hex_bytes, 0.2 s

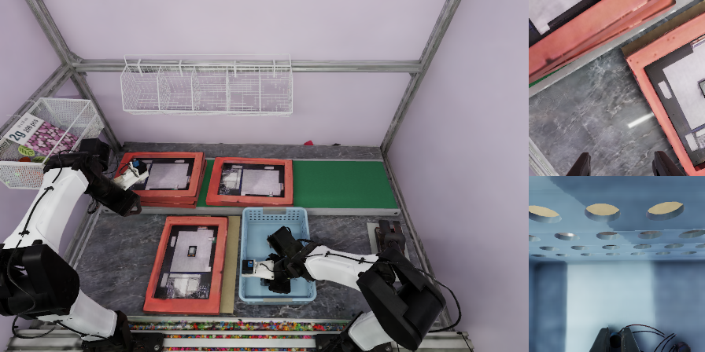R 7 855 281, -51 86 -1, 0 1 100, 7. L -382 688 439, 13 97 21, 87 -1 -50, 47. Camera 873, 1 78 63, 100 -1 0

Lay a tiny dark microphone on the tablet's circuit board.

8287C97728157BA80EF8F7FC8028038008008007C8
